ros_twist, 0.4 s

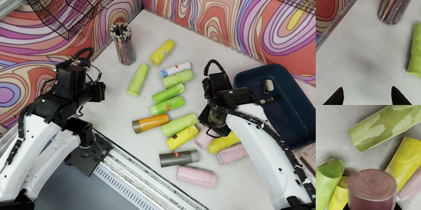R 292 -76 105, 15 -10 -98, -7 -99 10, 38. L 179 378 114, 60 33 -73, 49 -87 1, 60. Camera 42 -5 699, 32 22 -92, 55 -84 -1

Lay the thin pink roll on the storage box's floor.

right_twist: {linear: {x: 0.002, y: -0.002, z: 0.003}, angular: {x: 0.01, y: -0.01, z: -0.02}}
right_gripper: {position: 0.000}
left_twist: {linear: {x: 0.000, y: 0.000, z: 0.000}, angular: {x: 0.00, y: 0.00, z: 0.00}}
left_gripper: {position: 0.061}
